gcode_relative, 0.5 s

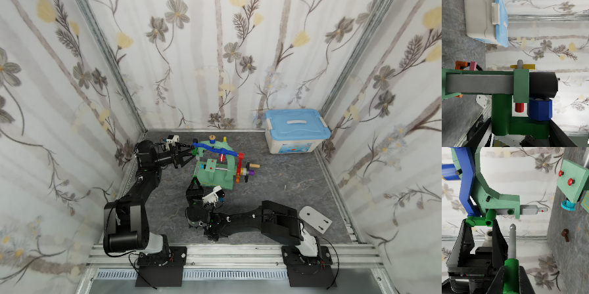R 242 166 218, 99 12 2, 2 2 -100, 14. L 349 182 281, 33 -94 -3, 0 -3 100, 51. Camera -126 60 897, 63 0 -78, 0 -100 0

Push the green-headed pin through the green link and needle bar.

T1 G91 G1 X0.0 Y0.0 Z0.0 A0.0 B0.0 C0.0 S0.0
T2 G91 G1 X0.0 Y0.1 Z-0.4 A0.0 B-0.3 C0.1 S66.8
